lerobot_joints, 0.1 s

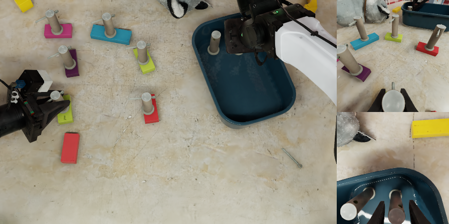R joints 20 118 86 -30 7 12, 473 -153 62, 47 5 -88, 10 -100 0, 33. L joints 10 97 28 20 55 43, 332 221 53, 52 -74 -42, -82 -57 0, 20. Camera -2 0 853, 36 0 -93, 0 -100 0
{"right_j1.pos": 20.2, "right_j2.pos": 117.8, "right_j3.pos": 85.7, "right_j4.pos": -30.4, "right_j5.pos": 6.8, "right_j6.pos": 12.1, "right_grip.pos": 36, "left_j1.pos": 10.1, "left_j2.pos": 96.5, "left_j3.pos": 28.1, "left_j4.pos": 20.3, "left_j5.pos": 55.3, "left_j6.pos": 42.6, "left_grip.pos": 22}

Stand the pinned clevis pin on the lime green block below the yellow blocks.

{"right_j1.pos": 20.1, "right_j2.pos": 117.8, "right_j3.pos": 85.7, "right_j4.pos": -30.4, "right_j5.pos": 6.7, "right_j6.pos": 12.1, "right_grip.pos": 0, "left_j1.pos": 10.1, "left_j2.pos": 96.4, "left_j3.pos": 27.9, "left_j4.pos": 20.3, "left_j5.pos": 55.3, "left_j6.pos": 42.7, "left_grip.pos": 42}
